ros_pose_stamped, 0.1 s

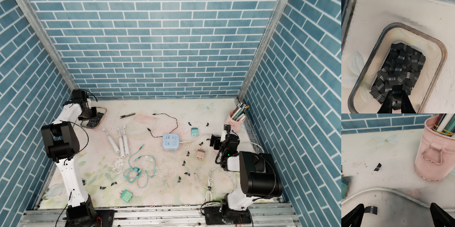R 377 -348 62, 88 -10 -47, -12 -99 -1, 92. L 540 419 69, 45 10 -89, 22 -97 1, 13. Camera -133 -47 881, 65 -2 -76, -3 -100 0
right_pose: {position: {x: 0.3772, y: -0.3479, z: 0.0623}, orientation: {x: 0.854, y: -0.052, z: 0.516, w: 0.026}}
right_gripper: {position: 0.0924}
left_pose: {position: {x: 0.5404, y: 0.4188, z: 0.0691}, orientation: {x: -0.966, y: -0.110, z: -0.234, w: 0.024}}
left_gripper: {position: 0.0135}

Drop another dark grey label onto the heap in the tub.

right_pose: {position: {x: 0.3772, y: -0.3479, z: 0.0623}, orientation: {x: 0.854, y: -0.052, z: 0.517, w: 0.026}}
left_pose: {position: {x: 0.5504, y: 0.4272, z: 0.0615}, orientation: {x: -0.963, y: -0.105, z: -0.248, w: 0.026}}
left_gripper: {position: 0.0000}
